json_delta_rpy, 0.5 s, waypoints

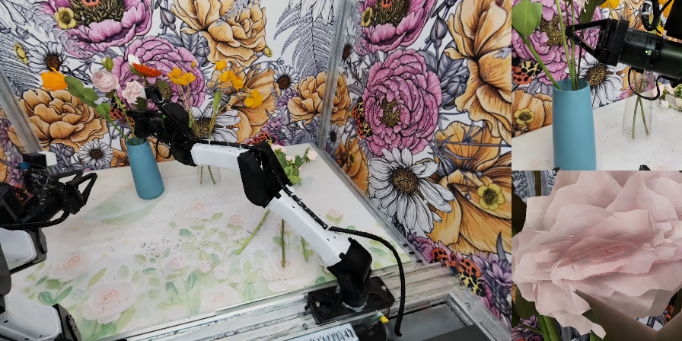R 559 181 310, 71 67 23, 70 -69 -15, 3. L 337 286 244, 82 -57 7, -57 -82 1, 45. Camera -284 7 633, 80 -20 -57, -25 -97 0

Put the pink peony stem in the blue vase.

{"right": {"position": {"x": 2.9, "y": 8.8, "z": -24.3}, "rotation": {"roll": -3.3, "pitch": 1.6, "yaw": -0.4}, "grip": 0.00}, "left": {"position": {"x": 0.0, "y": 0.0, "z": 0.1}, "rotation": {"roll": 0.1, "pitch": 0.0, "yaw": 0.1}, "grip": 0.49}}
